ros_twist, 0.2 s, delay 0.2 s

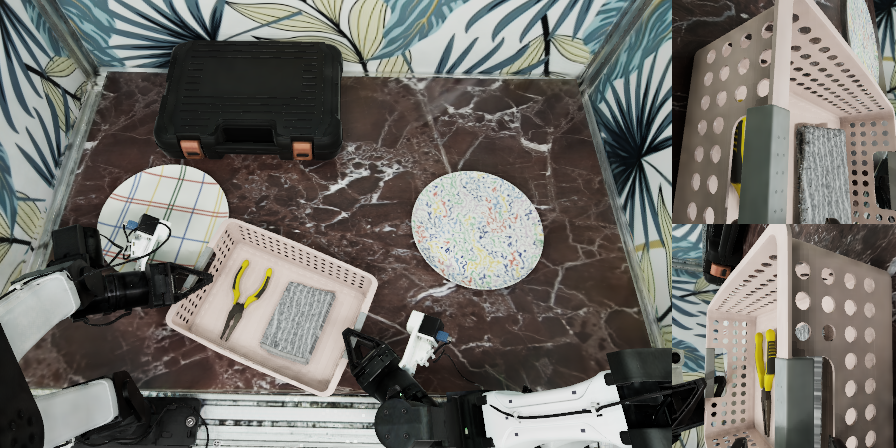R 119 -40 81, 74 57 -37, -14 -41 -90, 36. L 214 217 80, 32 -82 -48, -18 -55 82, 36. Camera -27 -10 800, 44 0 -90, 2 -100 0

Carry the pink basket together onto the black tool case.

right_twist: {linear: {x: 0.000, y: -0.001, z: -0.003}, angular: {x: -0.01, y: 0.00, z: 0.00}}
right_gripper: {position: 0.036}
left_twist: {linear: {x: 0.000, y: 0.000, z: 0.000}, angular: {x: 0.00, y: 0.00, z: 0.00}}
left_gripper: {position: 0.036}
